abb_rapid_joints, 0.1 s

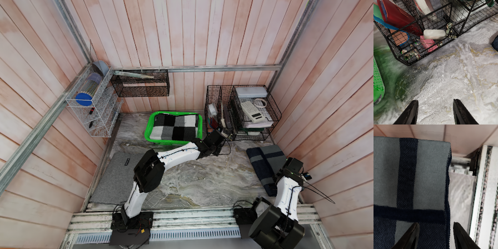R joints -43 51 29 -44 16 35, 114 -473 71, 9 -46 -88, -99 -15 -2, 42. L joints -57 121 99 -27 -15 -17, 343 -141 126, 56 -38 -73, -56 -83 0, 41. Camera -128 28 887, 64 -1 -77, -3 -100 -1
T_ROB_R: MoveAbsJ [-43.0,51.1,29.2,-44.0,16.4,35.0], vmax, fine, tool0;
T_ROB_R: g_MoveTo 41.9;
T_ROB_L: MoveAbsJ [-56.8,121.2,98.9,-27.3,-15.1,-16.8], vmax, fine, tool0;
T_ROB_L: g_MoveTo 41.3;

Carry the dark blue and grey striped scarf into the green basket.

T_ROB_R: MoveAbsJ [-43.0,51.3,29.1,-44.1,18.0,34.8], vmax, fine, tool0;
T_ROB_L: MoveAbsJ [-56.7,121.5,99.2,-27.6,-15.9,-17.3], vmax, fine, tool0;
T_ROB_L: g_MoveTo 42.3;
